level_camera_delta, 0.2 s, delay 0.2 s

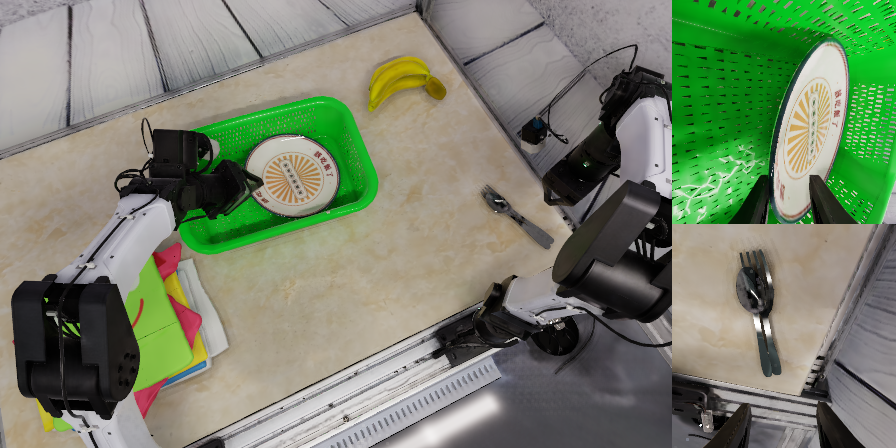R 395 686 343, 1 100 0, 77 0 64, 45. L -166 743 379, 53 73 43, 68 -67 29, 28. Camera 809, 0 93 38, 100 0 0

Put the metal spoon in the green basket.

R500500500500500500499 L503539472481500498499
